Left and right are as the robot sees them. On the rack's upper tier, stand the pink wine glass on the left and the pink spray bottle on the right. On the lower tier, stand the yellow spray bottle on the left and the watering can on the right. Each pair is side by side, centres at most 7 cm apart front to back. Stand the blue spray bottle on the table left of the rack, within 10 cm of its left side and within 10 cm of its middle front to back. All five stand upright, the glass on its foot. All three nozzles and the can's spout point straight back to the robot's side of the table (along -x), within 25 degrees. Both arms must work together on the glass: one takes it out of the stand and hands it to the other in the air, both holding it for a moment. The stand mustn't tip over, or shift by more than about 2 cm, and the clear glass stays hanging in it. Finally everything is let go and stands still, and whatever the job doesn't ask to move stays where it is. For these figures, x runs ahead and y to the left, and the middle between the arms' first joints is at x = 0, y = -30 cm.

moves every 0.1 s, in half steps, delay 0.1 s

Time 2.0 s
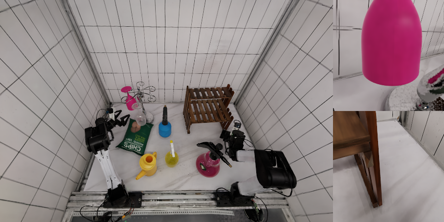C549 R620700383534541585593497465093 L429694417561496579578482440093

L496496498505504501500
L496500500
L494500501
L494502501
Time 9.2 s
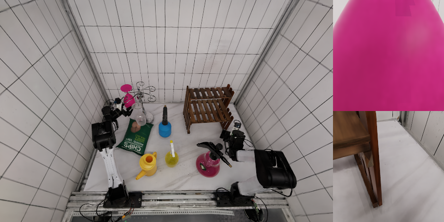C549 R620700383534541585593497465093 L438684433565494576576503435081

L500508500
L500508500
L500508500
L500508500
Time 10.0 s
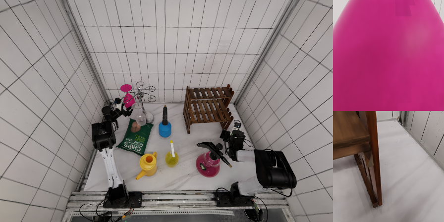C549 R620700383534541585593497465093 L438684433564495577577502436081

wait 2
L503502498503500501490
L506500499
L510498496507500503490
L514494496509500504490
L520490497511502503490
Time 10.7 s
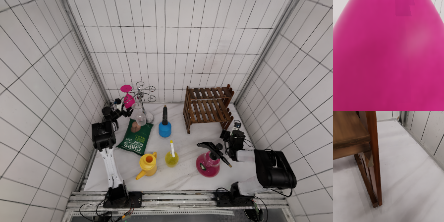C549 R620700383534541585593497465093 L438686432564495577577501436081

L523484500514502503490
L524482502514502503490
L525484503511502503490
L524488504510500501490
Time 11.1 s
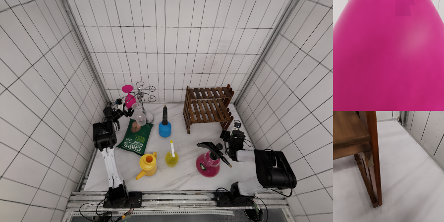C549 R620700383534541585593497465093 L441684432564493576577504436081

L522488505510500501490
L521490508510500501490
L520492509510500501490
L519494512507500500490
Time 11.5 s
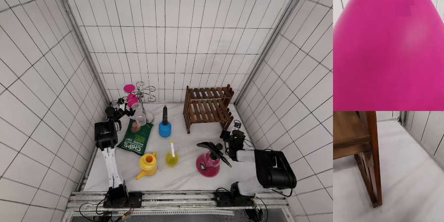C549 R620700383534541585593497465093 L444683433564491576576505436081

L518496515507500500490
L513496513506500499490
L510496517506500499490
L510494520508500498490
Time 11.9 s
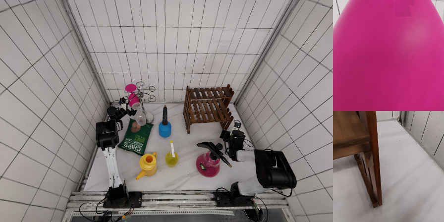C549 R620700383534541585593497465093 L446683434565491576576505436081

L508494516509500499490
L510494517507500500490
L512494516506500499490
L510492517506500499490
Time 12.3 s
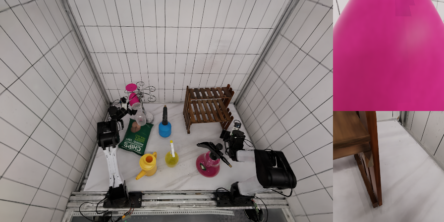C549 R620700383534541585593497465093 L447683436564489576577505436081

L508496514
L505500509
L502500508
L504498507
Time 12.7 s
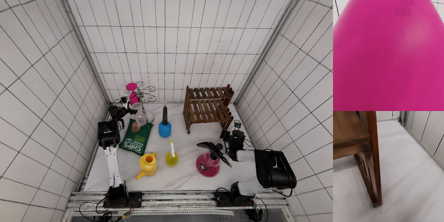C549 R620700383534541585593497465093 L448682437564488576577504436081

L503498505
L504496502
L503496501
L500496500
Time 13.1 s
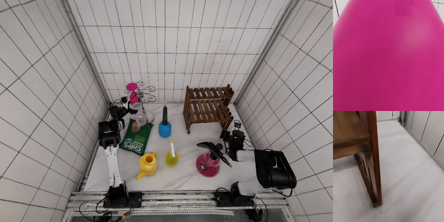C549 R620700383534541585593497465093 L448683438564488576577505436081

hold
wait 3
L503500505
L507500512501500497490
L509500515502500496490
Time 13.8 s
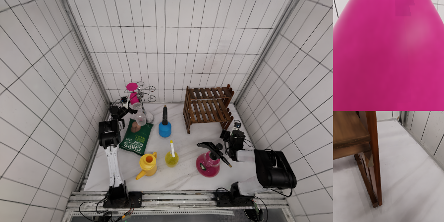C549 R620700383534541585593497465093 L449682438564487575577506436081

L510504517
L508504516501500495490
L505500516
L500498516501500495490
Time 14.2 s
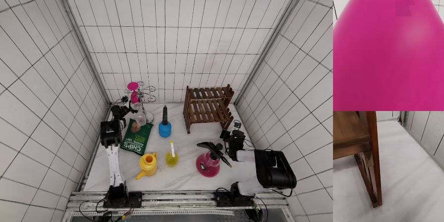C549 R620700383534541585593497465093 L450683441564485575576506436081

L499498514
L498498515499500494490
L497500514
L495504515497498495490
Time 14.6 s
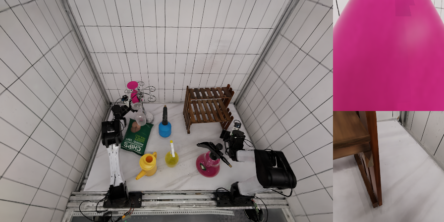C549 R620700383534541585593497465093 L450682443564483575576505436081

L494506513495498496490
L492508514495500496490
L491510515493500497490
L483516518492500495490
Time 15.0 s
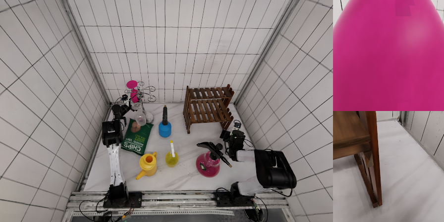C549 R620700383534541585593497465093 L449682445563481575577504436081

L477524516488500496490
L468528517485500495490
L462530514484500496490
L450526510482500497490
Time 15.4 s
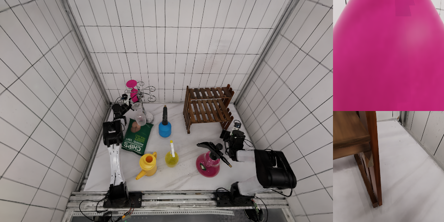C549 R620700383534541585593497465093 L448683448563481575577502436081

L444524504482500497490
L443522499483502499490
L449522496486502499490
L444522492488504500490
